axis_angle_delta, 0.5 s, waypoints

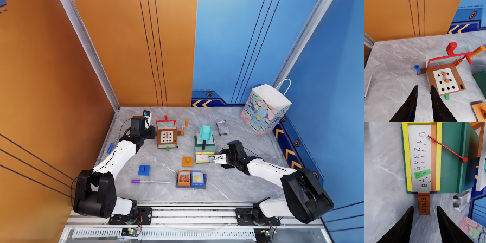R 302 -172 49, 54 28 -79, 82 2 57, 43. L 408 243 183, 77 -12 -62, -15 -99 0, 24. Camera -124 54 879, 64 1 -76, 1 -100 0

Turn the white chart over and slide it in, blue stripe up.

right position: 0.8 0.6 -1.5; rotation: -0.79 -0.09 0.61 0.7; gripper: 4.4
left position: 0.0 0.0 0.0; gripper: 2.4
